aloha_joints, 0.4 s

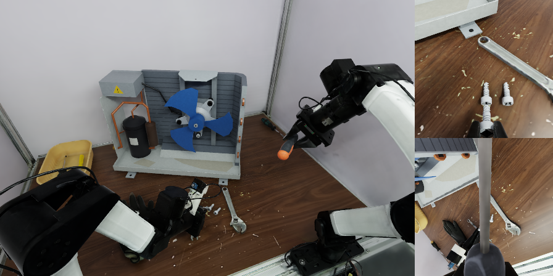R joints -13 57 76 -83 -26 47, 202 -273 277, 44 35 -83, -67 -49 -56, 24. L joints -53 97 27 39 1 1, 231 -14 47, 47 -70 -54, -83 -56 1, 12. Camera -191 114 657, 76 -27 -59, -34 -94 0
[-0.926, 1.693, 0.464, 0.684, 0.021, 0.018, 0.13, -0.219, 1.002, 1.322, -1.444, -0.459, 0.821, 0.26]

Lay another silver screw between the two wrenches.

[-0.925, 1.743, 0.433, 0.756, 0.021, 0.033, 0.08, -0.219, 1.002, 1.322, -1.444, -0.459, 0.821, 0.00]
